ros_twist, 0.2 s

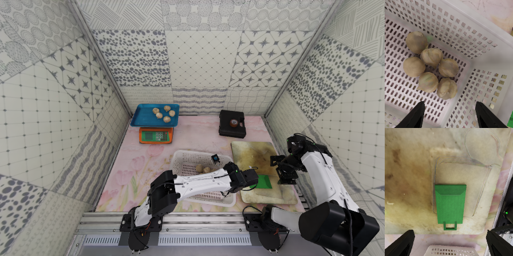R 189 -371 144, 0 0 -100, -100 1 0, 90. L 186 -84 122, 48 6 -87, 34 -93 13, 66. Camera -46 60 799, 63 0 -77, 0 -100 0

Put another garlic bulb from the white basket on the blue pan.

right_twist: {linear: {x: 0.000, y: 0.000, z: 0.000}, angular: {x: 0.00, y: 0.00, z: 0.00}}
right_gripper: {position: 0.090}
left_twist: {linear: {x: -0.002, y: 0.000, z: 0.000}, angular: {x: 0.00, y: 0.02, z: 0.00}}
left_gripper: {position: 0.066}
